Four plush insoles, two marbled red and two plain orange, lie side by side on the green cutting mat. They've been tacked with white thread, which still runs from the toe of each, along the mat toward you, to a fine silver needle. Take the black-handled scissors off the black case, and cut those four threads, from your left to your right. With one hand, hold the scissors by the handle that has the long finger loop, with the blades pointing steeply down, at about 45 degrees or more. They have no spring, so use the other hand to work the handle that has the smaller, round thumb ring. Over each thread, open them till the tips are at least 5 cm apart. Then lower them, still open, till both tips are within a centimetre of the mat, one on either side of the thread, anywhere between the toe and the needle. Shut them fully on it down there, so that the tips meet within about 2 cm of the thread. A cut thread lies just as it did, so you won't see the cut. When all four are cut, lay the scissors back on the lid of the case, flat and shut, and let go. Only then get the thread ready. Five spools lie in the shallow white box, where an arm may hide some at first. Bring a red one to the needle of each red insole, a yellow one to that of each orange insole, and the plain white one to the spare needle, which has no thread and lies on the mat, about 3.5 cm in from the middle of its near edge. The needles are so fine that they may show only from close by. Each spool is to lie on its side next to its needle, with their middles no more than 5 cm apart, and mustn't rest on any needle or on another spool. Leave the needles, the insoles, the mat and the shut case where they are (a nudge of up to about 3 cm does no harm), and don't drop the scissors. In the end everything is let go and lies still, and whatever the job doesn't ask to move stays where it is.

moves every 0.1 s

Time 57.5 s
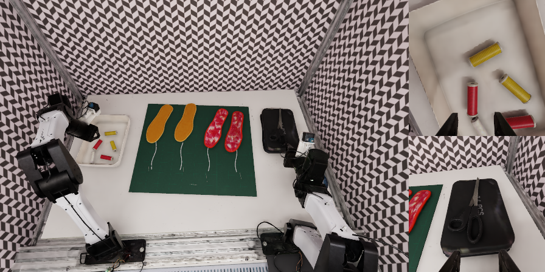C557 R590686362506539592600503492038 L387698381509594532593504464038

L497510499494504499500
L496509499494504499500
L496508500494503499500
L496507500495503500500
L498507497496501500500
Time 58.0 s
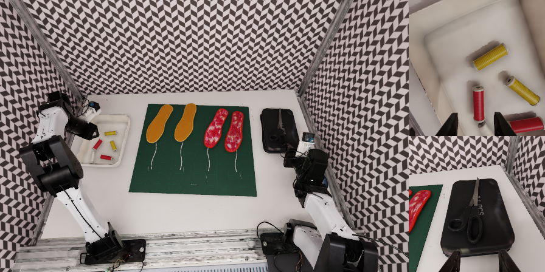C557 R590686362506539592600503492038 L386700383510595529592503460038

L499506494496501499500
L499505494496500499500
L500505494496500499500
L500505495497500500500
L500505496
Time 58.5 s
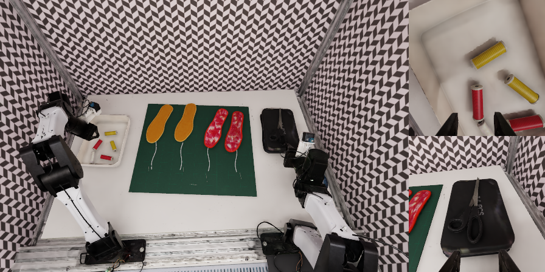C557 R590686362506539592600503492038 L386700383511595528591502459038

L499505496
L499504497
L499503498
hold
hold
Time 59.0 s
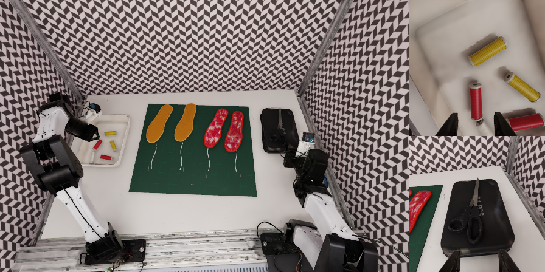C557 R590686362506539592600503492038 L386701382511596526591501459038

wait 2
L500507501
L500516501
L500523501
L500528499
L500527500
L500520501
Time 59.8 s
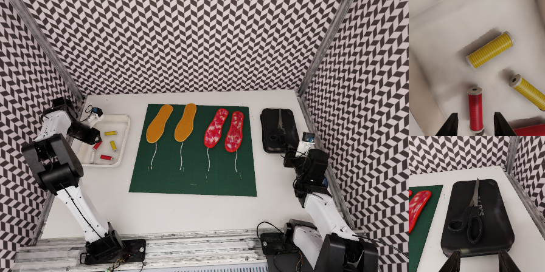C557 R590686362506539592600503492038 L385708381511596525591500459038

L499516501
L500514501
L500515500
L501516499
L501517498500499499500
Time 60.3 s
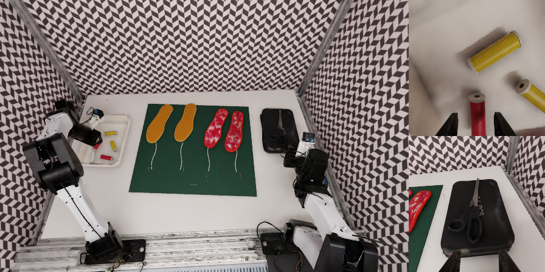C557 R590686362506539592600503492038 L385711382510596526591501459038

L501516498
L501513499
L501509499
L502507499
L502507498
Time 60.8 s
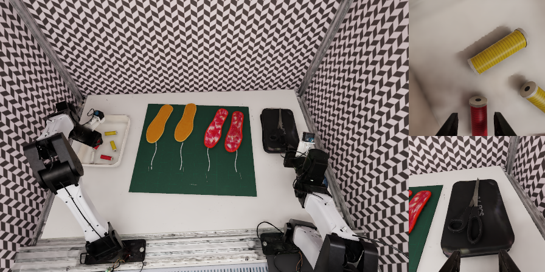C557 R590686362506539592600503492038 L385713382510596527591502460038

L503507498
L502506498
L502503499
L501501500
L501501501
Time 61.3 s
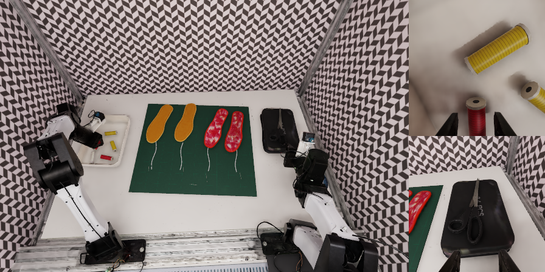C557 R590686362506539592600503492038 L385714382510596526592501460038

hold
hold
hold
hold
hold
L501499500500500500462
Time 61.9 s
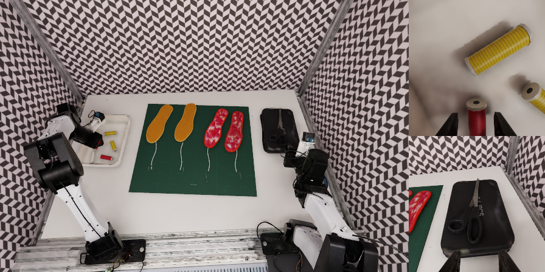C557 R590686362506539592600503492038 L385715382510596526592501460027

L501499500500500500462
L501499500500500500484
L501499500500501500485
L501499500500501500485
L501479500
L501459500
L509442499500500500490
